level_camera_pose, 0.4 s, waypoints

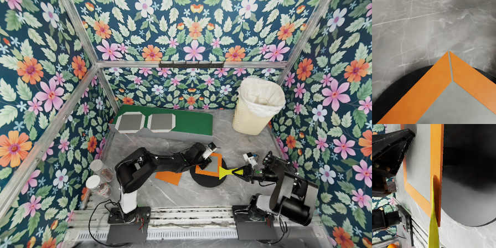R 263 784 319, -86 45 25, 45 89 -6, 7. L 144 809 419, 67 61 42, 53 0 -85, 0. Camera 898, 1 77 64, 100 -1 0
R566696330414545525545589494007 L536702355567561542553500415000

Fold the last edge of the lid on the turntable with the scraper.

R564692317410539521539592499000 L535705354566563541553500415000
